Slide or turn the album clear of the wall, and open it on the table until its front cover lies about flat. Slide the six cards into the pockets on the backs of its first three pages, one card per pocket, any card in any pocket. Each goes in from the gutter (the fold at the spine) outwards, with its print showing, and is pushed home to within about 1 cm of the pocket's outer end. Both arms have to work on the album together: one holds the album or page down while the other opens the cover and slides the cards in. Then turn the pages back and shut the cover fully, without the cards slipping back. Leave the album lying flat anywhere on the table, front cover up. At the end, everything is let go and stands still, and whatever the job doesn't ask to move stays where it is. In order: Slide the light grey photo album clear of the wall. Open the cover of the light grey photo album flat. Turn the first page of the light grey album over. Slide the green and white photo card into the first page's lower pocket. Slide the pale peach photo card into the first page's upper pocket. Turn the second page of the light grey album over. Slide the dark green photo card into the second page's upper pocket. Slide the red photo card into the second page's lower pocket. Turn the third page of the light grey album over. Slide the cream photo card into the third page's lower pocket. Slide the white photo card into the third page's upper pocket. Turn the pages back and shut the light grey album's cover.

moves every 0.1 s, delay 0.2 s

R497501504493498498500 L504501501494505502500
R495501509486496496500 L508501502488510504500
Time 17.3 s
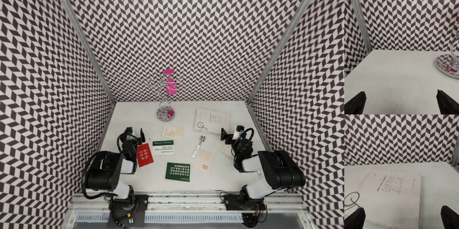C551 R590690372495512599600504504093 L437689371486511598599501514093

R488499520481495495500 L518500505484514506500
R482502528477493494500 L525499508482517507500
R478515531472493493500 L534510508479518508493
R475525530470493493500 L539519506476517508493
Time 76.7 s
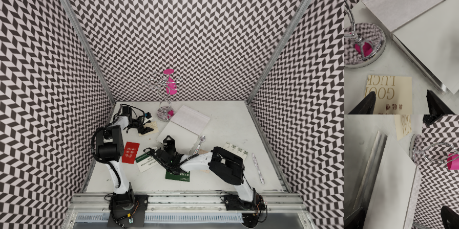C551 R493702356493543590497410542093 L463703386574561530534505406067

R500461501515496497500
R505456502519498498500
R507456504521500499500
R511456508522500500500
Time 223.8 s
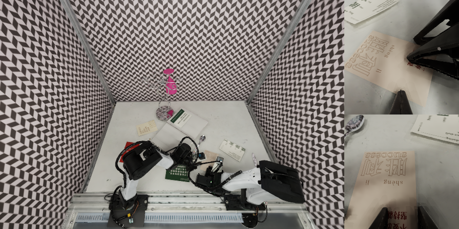C551 R561719321519563575596505471036 L544719325583556504506500400000

R485501500498501508500 L501511499498499504500
R485500500498501508500 L501511499498499504500
R485500500498500509500 L500510498498499504500
R485498500498500509500 L499510498498499504500
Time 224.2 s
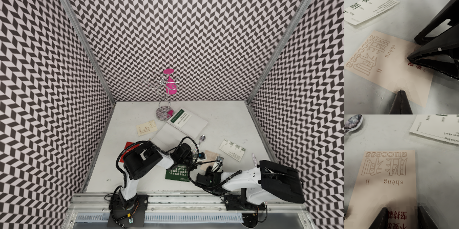C551 R562718321520564574595504471036 L544719326583555505506500400000

R486497499498500509500 L499510498498499504500
R486494499499500509500 L499510497498499504500
R487491500499500508500 L498510497498499504500
R485484500501500514500 L498510497498499504500
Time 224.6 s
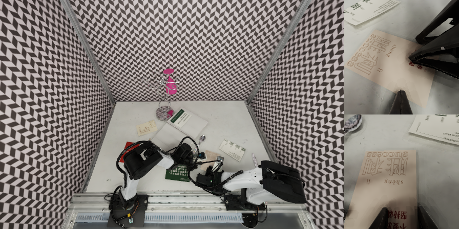C551 R562718321520564574595505470036 L544719326583555505506500400000

R483478501503500519500 L498510497498500504500
R482477502505500526500 L497510497498500504500
R481480502506500529500 L496510497498500504500
R480484502507499530500 L496510496498500504500
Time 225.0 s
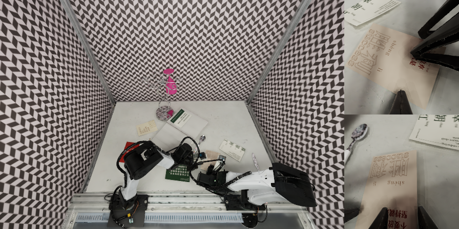C551 R561713321515564575595512470036 L545719326583555506507500400000

R479485502507499530500 L495510496498500504500
R476486503506499527500 L495510496498500504500
R473485504505499524500 L495510496498500504500
R474489503503499518479 L495510495498501504500
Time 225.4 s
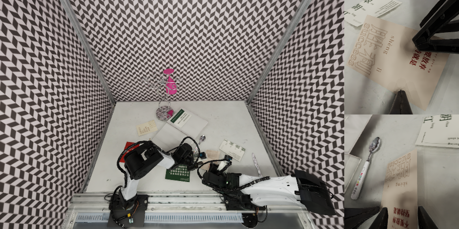C551 R560707322501560580589535472036 L545719326583555506507501400000

R477494502501498515479 L495510495498501504500
R476497500499497515488 L495510494497501504500
R484499499499498510500 L494510495497501503500
R490501498498498506500 L493510495497500503500
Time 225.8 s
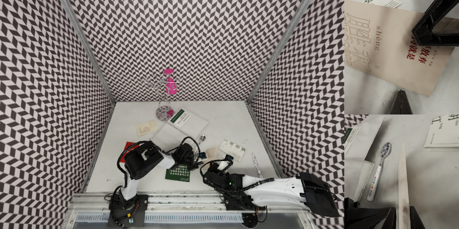C551 R557704323495556583584547474015 L546719326583555507507501400000

R492502497498498504500 L494509495497501503500
R495503498498499503486 L494510495497501503500
R497502498499499502486 L493510495497501503500
R499502499 L494509496497501503500
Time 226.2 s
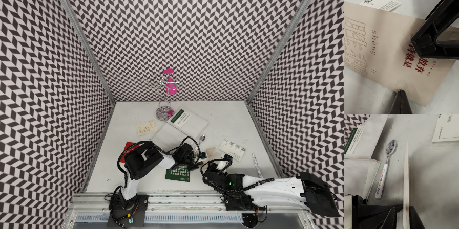C551 R554704323491556583582551475009 L546719326583555507507501400000

R498501499 L494510495497501503500
R498501500 L494509495497501503500
R498501500 L494509496497501503500
R498483500 L486490495497501503500
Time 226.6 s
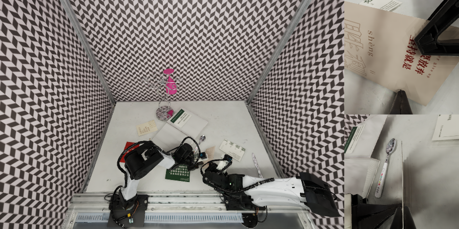C551 R554704323491556582582551475001 L546719326583555507507501400000

R497465500 L478469495498501503500
R497465500 L479470495498500503500
R499472502 L486473498
R505489501501501497500 L497476505503501495500
R511501500500502493500 L502476508504501493500
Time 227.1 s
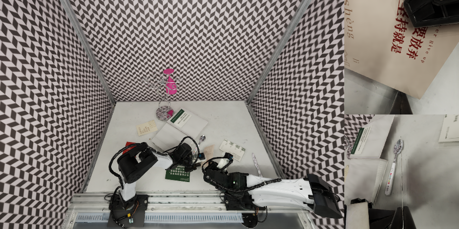C551 R551697323486556582579556476001 L540717323578562503507496400000

R510500500500502493500 L505472510506501491500
R509500500500501494500 L507471511506501490500
R508499501501501495500 L507475509506501491500
R505497501501501497500 L506484506504501494500
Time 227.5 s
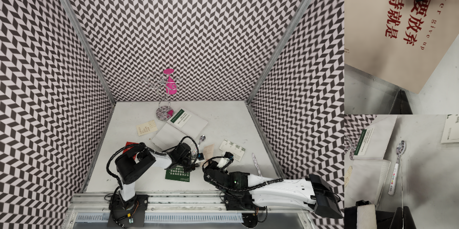C551 R552696322487556582580555475001 L539717322577564502507494400000

R503496502 L504493503503500496500
R502496502 L502497502
R501497502 L501498501
R501498501
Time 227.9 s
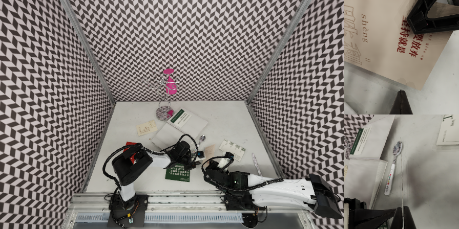C551 R553696322489557581581552475001 L540712324581559504506498400000

R501498501
hold
hold
hold
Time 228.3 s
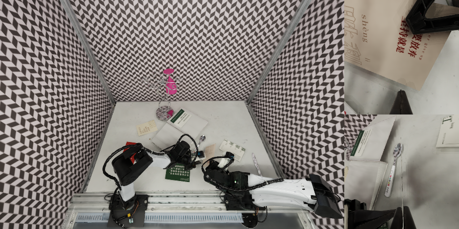C551 R553696323489556582581552475001 L540711324582558504506499400000

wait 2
R497495502502502505500 L493489507500498501514
R494491504503504510500 L486477513500497502506
R493487505504506514500 L481470517500496502500
R487486509505507517500 L476473522500497502508
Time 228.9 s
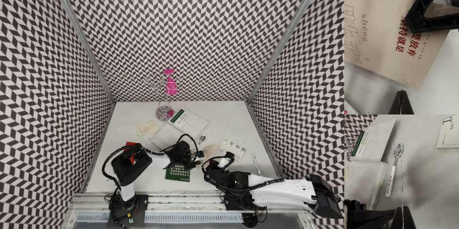C551 R553695323489556582581553475001 L540710325582558505507499400005

R483485512505508519500 L473482523500498503513
R479486515505508520500 L469489524499499504508
R475488518505508520500 L468492523498500504512
R473489521505509521500 L469491523499502503512
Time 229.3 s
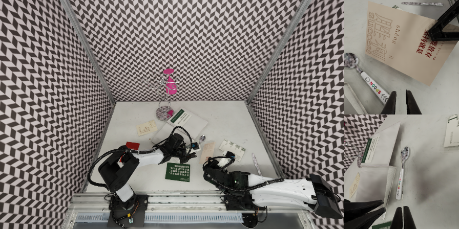C551 R550692325487551585573563473001 L532701333581557512514501401015

R471489522506508522500 L470490523499502502506
R468489523506508523500 L469493522499503502511
R466489524507508523500 L469494522499503501511
R465490525507508523500 L469494522499503501506
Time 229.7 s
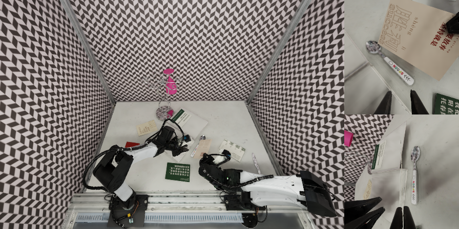C551 R543691330487545588561574471001 L520698343579559516518502402028

R465491526507508524500 L470497522499504501511
R466492526507508524500 L470500521499504501511
R466493526507507524500 L470505521498504501506
R467495524507507524500 L470512520496503501512
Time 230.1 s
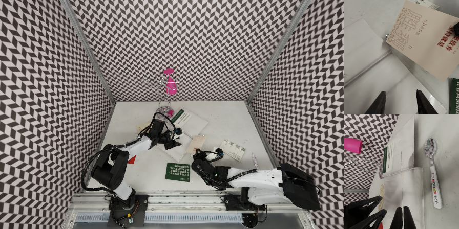C551 R534691337487538591546584471001 L509695353578559520521505402043

R469497523507507524500 L470513521495503501512
R471499522506507524500 L471513521496503501507
R474501521506507524500 L471514521496503500507
R477503519506507524500 L471517520496503500506
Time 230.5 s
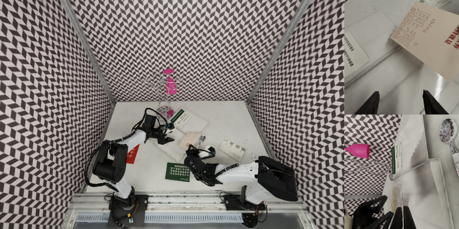C551 R524692344488531594530592473001 L498696363577560522523506403058

R480505517507507523500 L472520520496502500500
R484508514507507523500 L476527516496502500500
R489508511506507522500 L481530512497501499500
R492507508505506520500 L487531508497501499500
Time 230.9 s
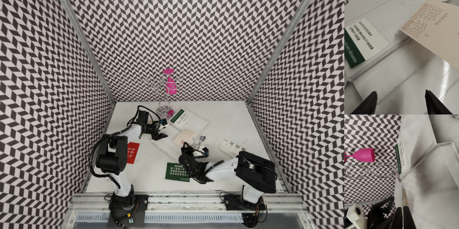C551 R517695349490524596512597477001 L487700372575561525525508404063

R494505506505505518500 L490527508
R496502505504504514500 L495519505498502498500
R497502503502502510500 L498518502498502498500
R498500501501501507500 L501517501498502498500
